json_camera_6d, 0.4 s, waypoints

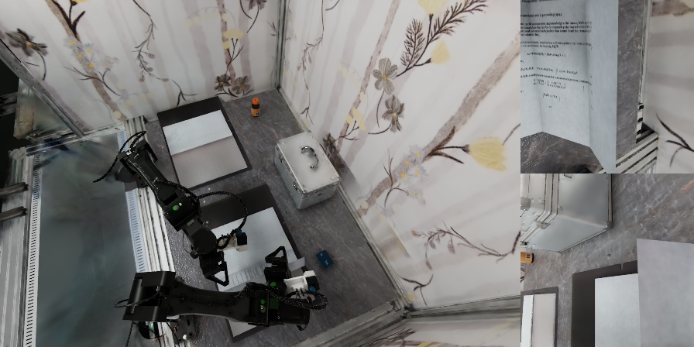R 75 276 829, 30 -46 84, 21 89 41, 95. L -113 302 795, 40 85 34, 27 24 -93, 73. Camera 1012, 0 -50 -86
{"right": {"position": [0.075, 0.276, 0.829], "rotation": [0.932, -0.047, -0.360, 0.205, 0.887, 0.414], "gripper": 0.095}, "left": {"position": [-0.113, 0.302, 0.795], "rotation": [0.874, -0.465, 0.138, 0.275, 0.239, -0.931], "gripper": 0.073}}

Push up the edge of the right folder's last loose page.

{"right": {"position": [0.076, 0.277, 0.830], "rotation": [0.932, -0.048, -0.358, 0.204, 0.889, 0.411], "gripper": 0.095}, "left": {"position": [-0.106, 0.324, 0.808], "rotation": [0.873, -0.467, 0.143, 0.290, 0.261, -0.921], "gripper": 0.074}}
